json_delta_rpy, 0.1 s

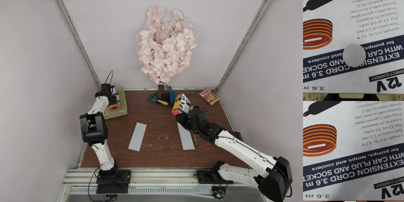R 295 -101 214, 70 39 -60, -26 -64 -72, 39. L 495 400 135, 52 20 -83, 30 -95 -4, 39. Camera -120 59 887, 64 2 -77, 0 -100 -2

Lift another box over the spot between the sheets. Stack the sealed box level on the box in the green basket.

{"right": {"grip": 0.39}, "left": {"position": {"x": -0.4, "y": -0.1, "z": -5.0}, "rotation": {"roll": -0.2, "pitch": 0.4, "yaw": -0.1}, "grip": 0.39}}
